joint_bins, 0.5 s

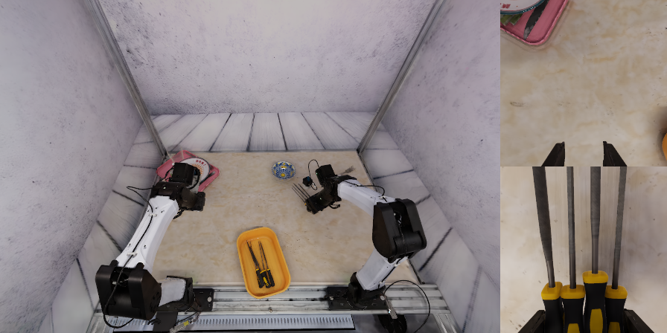R joints 13 100 66 -43 -4 -17, 347 -219 62, 21 12 -97, 49 -87 0, 56. L joints -6 74 67 -59 0 1, 293 273 187, 40 -4 -92, -12 -99 0, 28. Camera -133 60 888, 66 1 -75, -1 -100 -1

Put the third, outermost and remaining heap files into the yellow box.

128 128 130 126 128 128 49 128 128 128 128 128 128 87
